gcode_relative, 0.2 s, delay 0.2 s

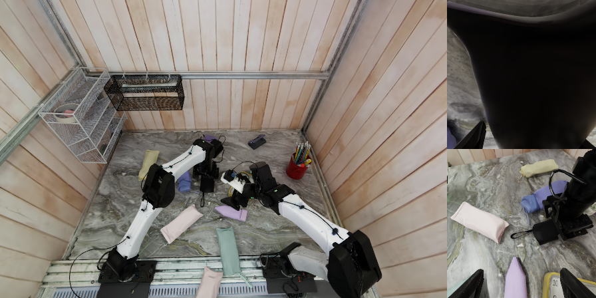R 243 -77 168, 29 77 -57, 94 -35 -1, 79. L 395 22 15, 0 5 -100, -5 -100 -5, 79. Camera -122 -52 880, 64 -2 -77, -2 -100 0

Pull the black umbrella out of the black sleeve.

T1 G91 G1 X0.0 Y0.0 Z0.0 A0.0 B0.0 C0.0 S80.0
T2 G91 G1 X-0.7 Y0.3 Z-0.3 A0.1 B0.1 C0.0 S79.9
